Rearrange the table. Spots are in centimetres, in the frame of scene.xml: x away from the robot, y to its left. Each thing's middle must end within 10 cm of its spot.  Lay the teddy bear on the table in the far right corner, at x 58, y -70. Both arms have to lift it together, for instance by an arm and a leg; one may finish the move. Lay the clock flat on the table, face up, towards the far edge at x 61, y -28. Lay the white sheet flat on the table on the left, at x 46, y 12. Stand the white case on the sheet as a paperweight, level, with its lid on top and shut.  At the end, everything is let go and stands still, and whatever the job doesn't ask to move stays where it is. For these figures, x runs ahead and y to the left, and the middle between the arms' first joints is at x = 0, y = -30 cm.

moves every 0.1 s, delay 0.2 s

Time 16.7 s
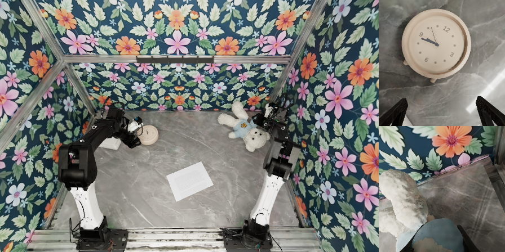C552 R599712427476559577587548491056 L428717389531589533571501430091

R501503499 L505528511
R501502499 L507527510
R505493487 L509521507
R508484476 L510516506
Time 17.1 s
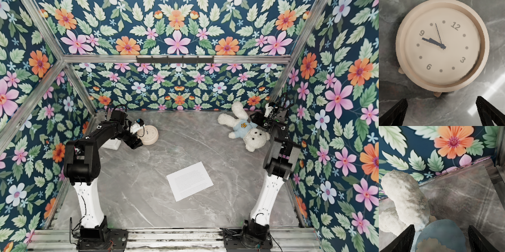C552 R599712427475558577587548492071 L428726393531589533571502430091

R508480470 L511509505
R511465467 L519504511501501499500
R511455467 L525500517502502499500
R507458469 L526498518503502499500
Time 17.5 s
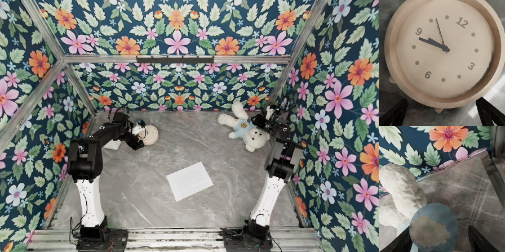C552 R601711422476560576587549489071 L429731395531589533571501430091

R501464464 L529499515502502499500
R496470460 L531501514501503498500
R493477460 L529501514501503498500
R490476460 L531501513501502497500
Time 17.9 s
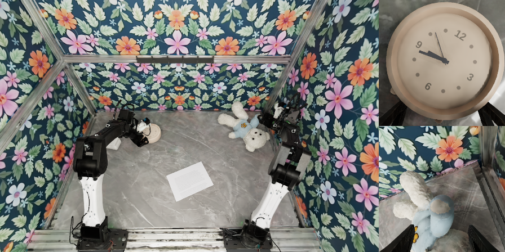C552 R604699414477558578587548490071 L435730401533588535569503428091

R486475459 L532501510500502497500
R485479460 L532501509500502497500
R484477459 L534501509500502496500
R484477458 L536502508500502496500
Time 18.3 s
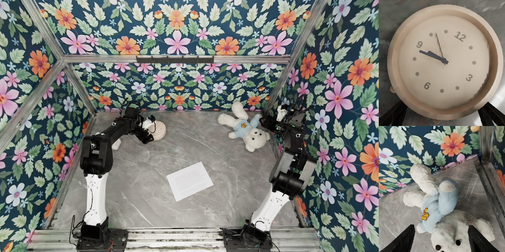C552 R602692403477559578587548490071 L442730406535587536567504426092

R485482459 L533502508500501496500
R489488471 L537502509500501496500
R494495482 L538501508500500496500
R497502489 L534501507500500496500
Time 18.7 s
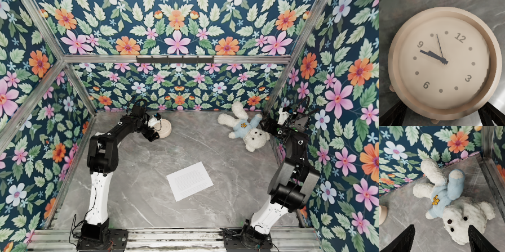C552 R598684393477558578587548491071 L450730411538585537566503425092

R498506490 L531501504500499497500
R498505490 L527502503500499497500
R498505491 L524501504
R498502492 L522502504
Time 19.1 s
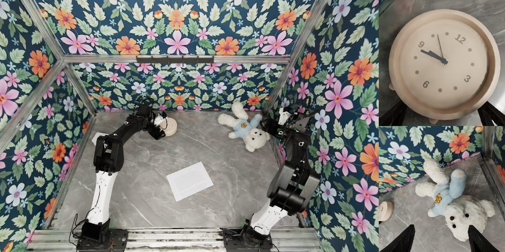C552 R597683392477558578588548491071 L459730414540583538565503424092

R498498495 L518502502
R498495498 L516503500500499499500
R499496499 L515503499
L516503501500499499500
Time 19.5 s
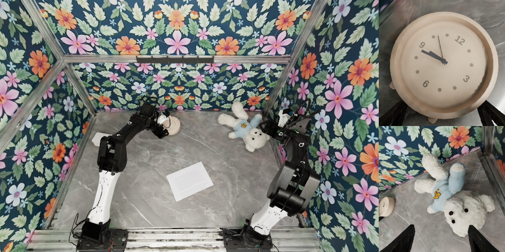C552 R597685390476559577587548490071 L463730416542582539566502425092

L518504502
L517504502
L513504499
L510504498
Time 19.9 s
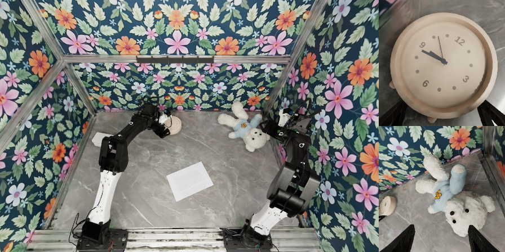C552 R597684389476559577587548491071 L465730417542582539566502425092

L508504497
L508504497
L508504497
L507504498
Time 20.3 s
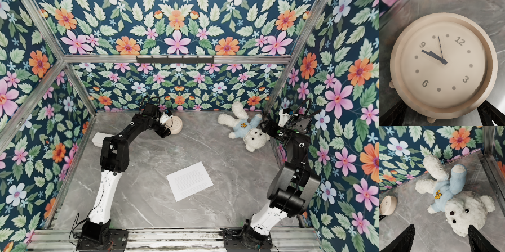C552 R597684389476559577587548491071 L467730417542582539566502425092

L505503498
L502502499
L500501501
hold
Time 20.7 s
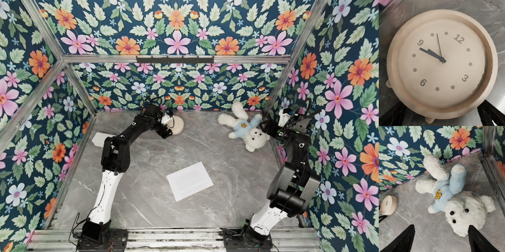C552 R597684389476559577587548491071 L469731416542582539566501425092

L498500501
L498499501
L499498502
L499498502
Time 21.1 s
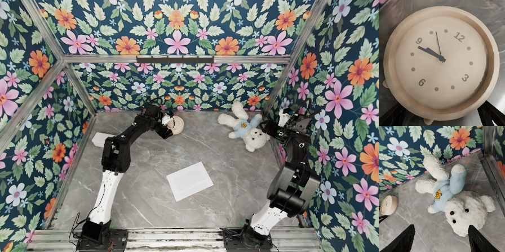C552 R597684389476559577587548491071 L469731416542582538566501425092

L499498502
L499498501
L499498501
L494486497
L490475493
L488464490
L489449489
L481445492502492498500
L472452491500484497500
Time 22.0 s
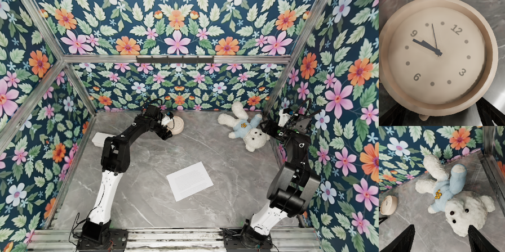C552 R597684389476559577587548491071 L468731414541583536566500425092

L465465490498477497500
L462474493497473497500
L463478495497472497500
L463477496498471497500
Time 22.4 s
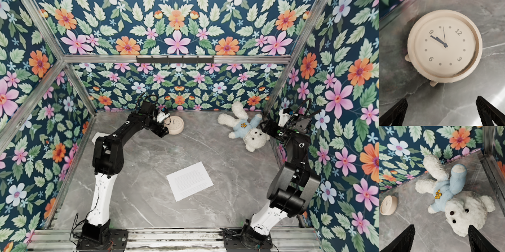C552 R597684389476559577587548491071 L462721411538584540575497434092

L463475496499471497500
L462474496499471497500
L461474496500471497500
L461476495499470497500
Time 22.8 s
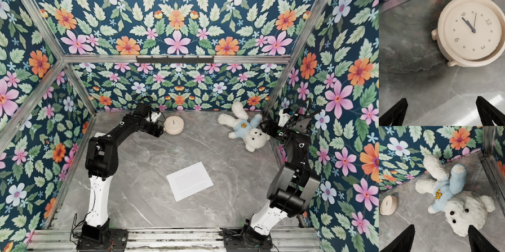C552 R597684389476559577587548491071 L453720408527586543590493457092

L460479493499470497500
L461480493498470497500
L460481491498470497500
L459482491497470497500
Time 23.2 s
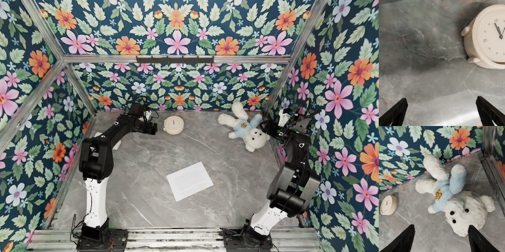C552 R597684389476559577587548491071 L443718407517587546598490482092

L459484487496470498500
L459485486496470498500
L459485485495471498500
L459485484495471498500
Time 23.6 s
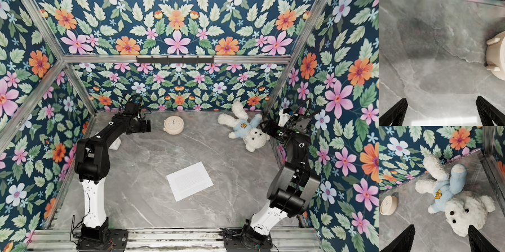C552 R597684389476559577587548491071 L433716407507588547599487510092

L458485483495470498500
L458483485496470499500
L459481486497470499500
L460479488497471499500
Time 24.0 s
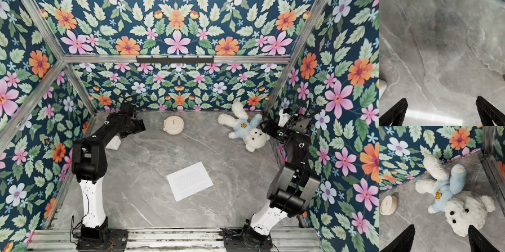C552 R597684389476559577587548491071 L423718404497591541592486537092

L460481487496471499500
L460484486495470499500
L460491484494470499500
L460498481492470499500
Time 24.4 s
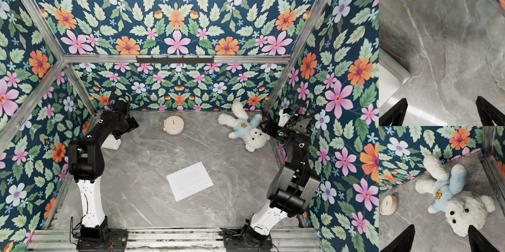C552 R597684389476559577587548491071 L412714403489592537578485560092

L460505479490471499500
L460507478489471499500
L463506478489472499500
L467503479490475500500
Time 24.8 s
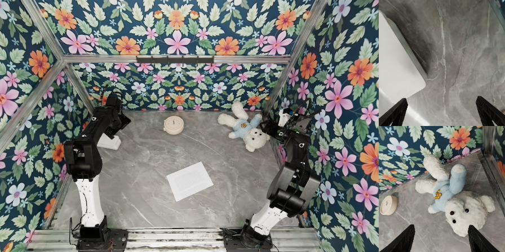C552 R597684389476559577587548491071 L402711402483594531558484580092

L472502480491479500500
L480503481492485501500
L483503482492487501500
L484503483492489501500
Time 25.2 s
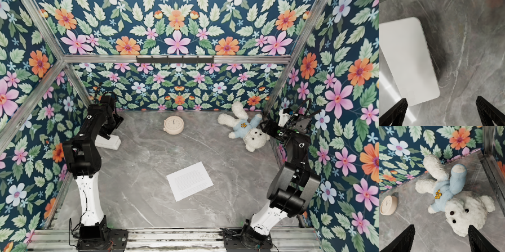C552 R597684389476559577587548491071 L393711400480595523539486591092

L483502484493489501500
L482502483493489501500
L481502483492490501500
L482502485493490502500
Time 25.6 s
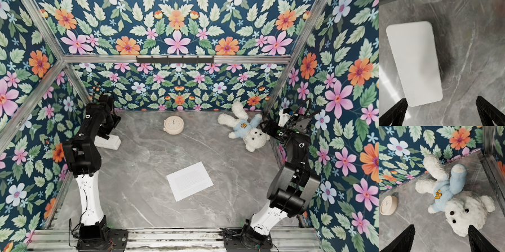C552 R597684389476559577587548491071 L391711399479596520531487594092

L485503485493492502500
L489504484493494502500
L491503485493496502500
L491502487494497502500
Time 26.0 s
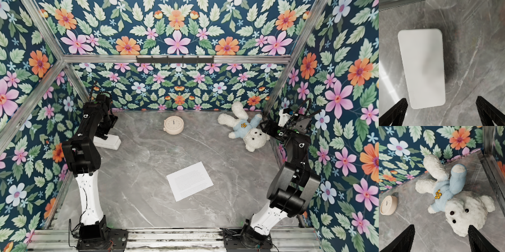C552 R597684389476559577587548491071 L388711398479596516523489597092

L491502488494497502500
L491502488495498502500
L492502489495498502500
L495501492497499502500
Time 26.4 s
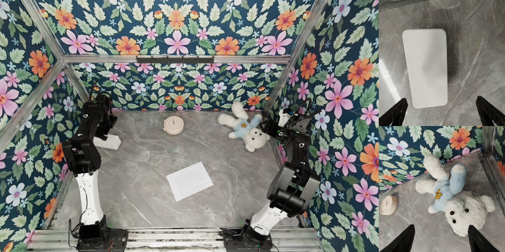C552 R597684389476559577587548491071 L387711397478597514521491597092

L498501494
L501501497
L502501498
hold
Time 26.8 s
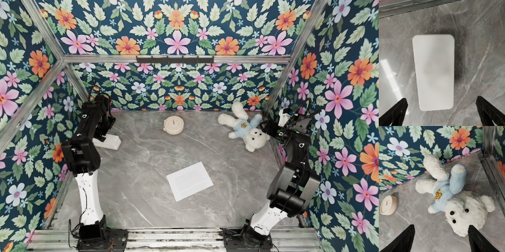C552 R597684389476559577587548491071 L385712395476597511520494598092

L502498501
L502498501
L501497501
L501496502
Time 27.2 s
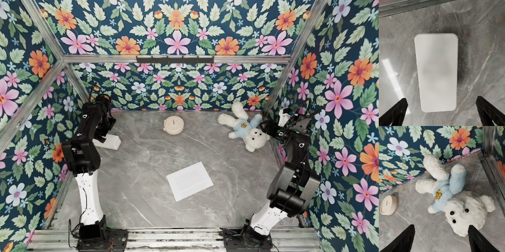C552 R597684389476559577587548491071 L385713394476597509520495598092

L501495503
L501495503
L500495502
L500495502
L500495501
L500496501
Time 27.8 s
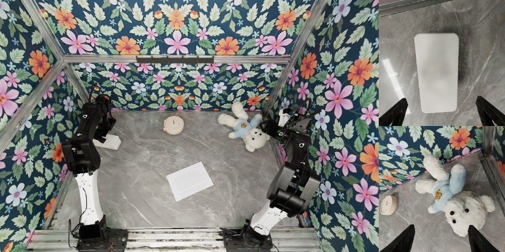C552 R597684389476559577587548491071 L385713394476597509520496598092

L500496501
L497509500497499499500
L493522499492499498500
L491534499492499498500
L490552497491499498500
L490562491489499497500
L491561495492500498500
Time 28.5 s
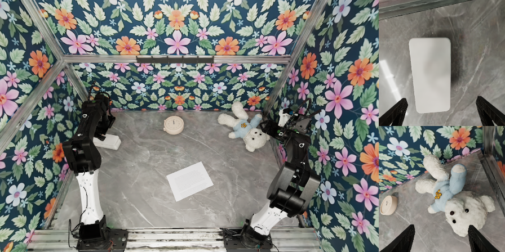C552 R597684389476559577587548491071 L384713397476597510519494598092

L494547499495501498500
L497535499496501498500
L498525500496501498500
L499523498496501498500
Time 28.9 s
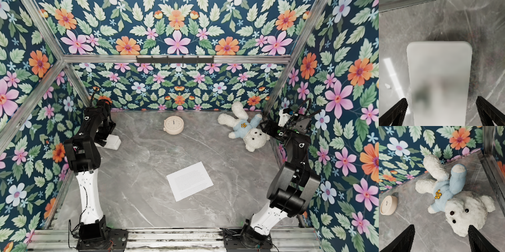C552 R597684389476559577587548491071 L382723395477597505517499599092

L499524496495501498500
L499523496495501498500
L499521495495501498500
L500515496496501498500
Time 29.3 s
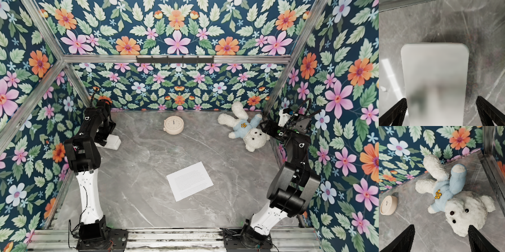C552 R597684389476559577587548491071 L381725396476597506517498598092

L501506498498501499460
L501499499500501499460
L502498500500501500460
L501498500500500500460
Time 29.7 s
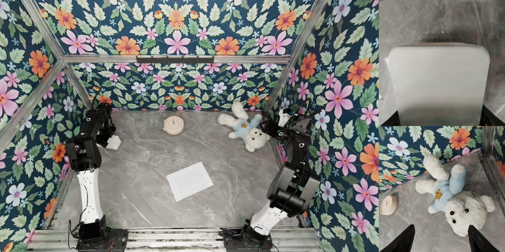C552 R597684389476559577587548491071 L381730394478598502518502598068

L501498500500500500460
L501498500500500500460
L501487500
L501475500
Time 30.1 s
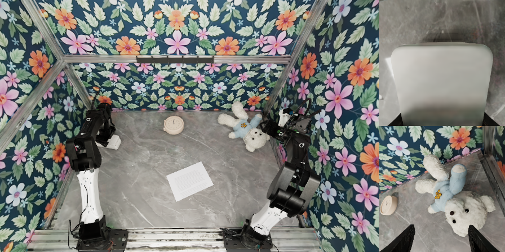C552 R597684389476559577587548491071 L381730394478598502518502598062

L501465500
L500460501
L500474497
L501489493497500500490
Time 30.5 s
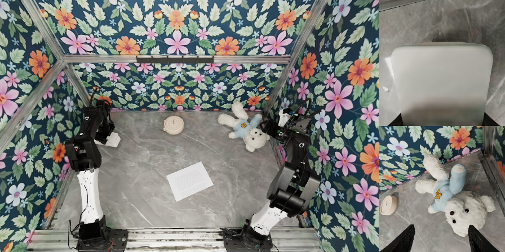C552 R597684389476559577587548491071 L381723396478598504518500598062

L501502491495500500490
L501503493496500500490
L500503496
L500501498
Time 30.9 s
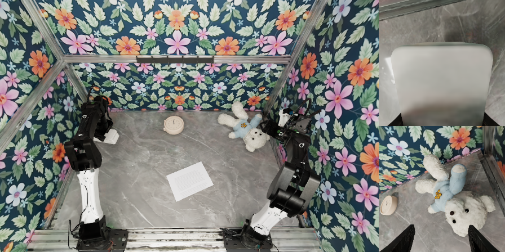C552 R597684389476559577587548491071 L381718396478598504518500598062

hold
hold
L499497502
L499498502
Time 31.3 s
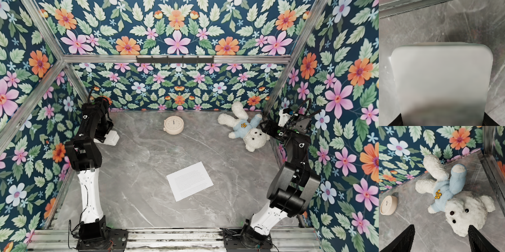C552 R597684389476559577587548491071 L381719394479598501519503598062

hold
hold
hold
L512500502500501501490
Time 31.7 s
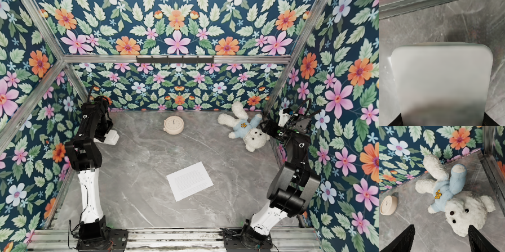C552 R597684389476559577587548491071 L381718395479598502519502598062

L546500506500506501490
L590500507500511501490
L633500502500517500490
L607500497500513499490
L603499485499511499490
L583495480501506499490
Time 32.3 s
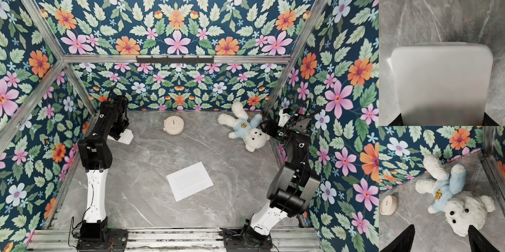C552 R597684389476559577587548491071 L409719398478597506534502594062

L560492481501503500490
L537491485
L516488492
L499488496502497500490
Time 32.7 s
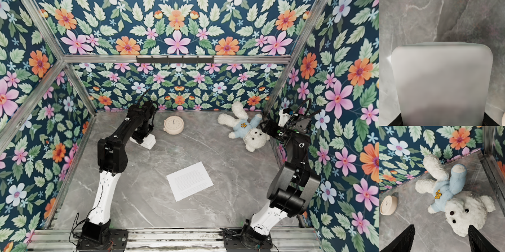C552 R597684389476559577587548491071 L437721393479598507545504589062

L491488499502495500490
L492488499502496500490
L494487499502497500490
L496488498
